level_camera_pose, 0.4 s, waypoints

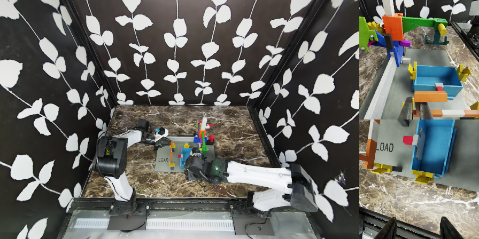R 65 753 266, -33 88 33, 94 30 15, 51. L -49 747 432, 95 31 -1, 1 -6 -100, 7. Camera 883, 1 77 63, 100 -1 0
R516688316467588533594530515051 L488687358595531499501494400007

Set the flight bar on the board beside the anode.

L488684358597526498498499400000
